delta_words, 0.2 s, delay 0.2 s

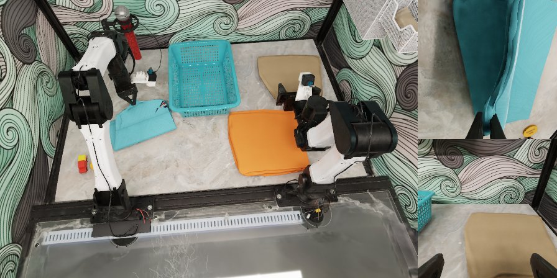R 299 702 579, -6 11 99, 100 -1 7, 90. L -294 753 554, 11 97 -21, 39 -24 -89, 9. Camera 841, -1 89 46, 100 1 0

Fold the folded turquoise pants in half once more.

R right 0 L left 8 down 13 away 14 tipnear 2 tipleft 1 close 8
